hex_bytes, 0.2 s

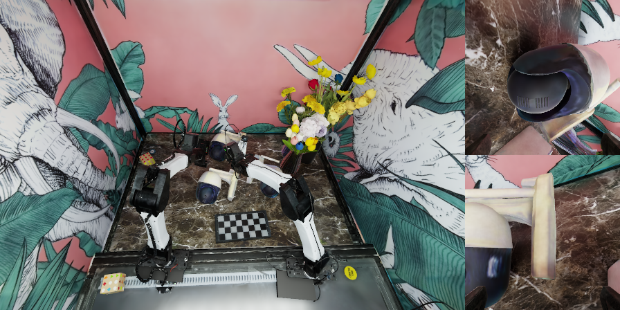R 69 786 626, 9 57 81, 96 17 -22, 93. L -92 793 630, 43 65 62, 12 -72 68, 93. Camera 920, 4 79 61, 100 -4 0

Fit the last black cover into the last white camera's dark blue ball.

done
